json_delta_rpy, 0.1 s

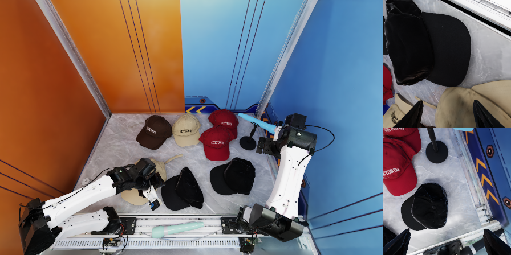R 228 -410 298, 38 -14 -91, -34 -94 0, 90. L 148 100 108, 16 -42 -90, -40 80 -44, 65. Camera -134 -64 891, 65 0 -76, 0 -100 0

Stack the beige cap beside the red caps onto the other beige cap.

{"left": {"position": {"x": 4.8, "y": 2.6, "z": 1.6}, "rotation": {"roll": 3.5, "pitch": 1.3, "yaw": 0.5}}}
